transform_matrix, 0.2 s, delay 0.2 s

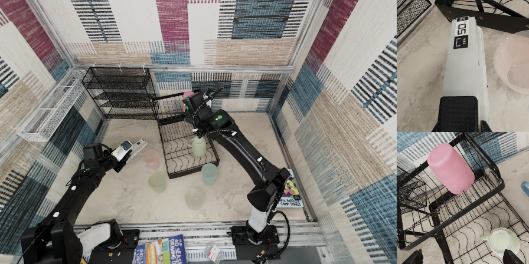R 403 -64 352, 80 11 -59, -18 -89 -41, 71. L 339 288 154, 74 -28 -61, -59 -70 -40, 30. Camera -116 -62 882, 63 -1 -78, -3 -100 -1
right matrix: 0.575 -0.178 0.799 0.403 -0.433 -0.894 0.112 -0.064 0.694 -0.410 -0.591 0.352; gripper: 0.071
left matrix: 0.313 -0.593 0.742 0.339 -0.657 -0.699 -0.281 0.288 0.686 -0.400 -0.608 0.154; gripper: 0.030

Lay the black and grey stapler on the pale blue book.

right matrix: 0.610 -0.508 0.608 0.317 -0.693 -0.714 0.100 -0.085 0.383 -0.483 -0.788 0.299; gripper: 0.070
left matrix: 0.110 -0.469 0.876 0.312 -0.643 -0.706 -0.297 0.163 0.758 -0.531 -0.379 0.212; gripper: 0.000
